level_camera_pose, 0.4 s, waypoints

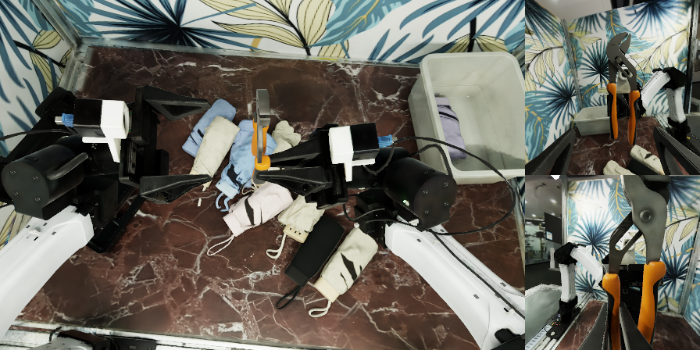R 7 389 143, -96 -25 -10, -8 -9 99, 14. L -75 379 175, 97 -25 2, 4 8 -100, 92. Camera 764, 0 95 32, 100 0 0
R502597286404475490492491599014 L481595294597475502504508400092

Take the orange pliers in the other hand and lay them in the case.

R501600289403475495495499600000 L482595294597476502504508400092
